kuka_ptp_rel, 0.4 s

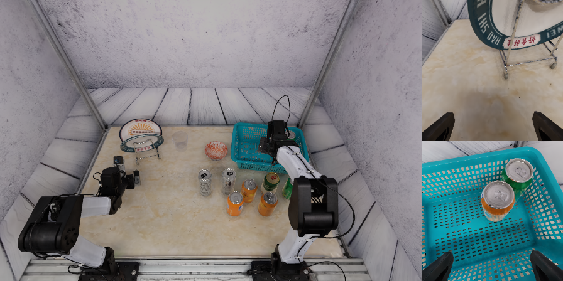R joints 1 98 74 -27 16 16, 454 -348 156, 61 -27 -75, -38 -92 2, 87. L joints 0 88 24 34 -7 0, 384 329 70, 86 12 -50, 11 -99 -6, 88. Camera -140 -64 884, 66 0 -75, 0 -100 -1

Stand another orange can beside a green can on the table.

R: PTP_REL {A1 -2.17, A2 6.57, A3 8.20, A4 -2.32, A5 -0.49, A6 -0.36}
R: GRIP(88.0)
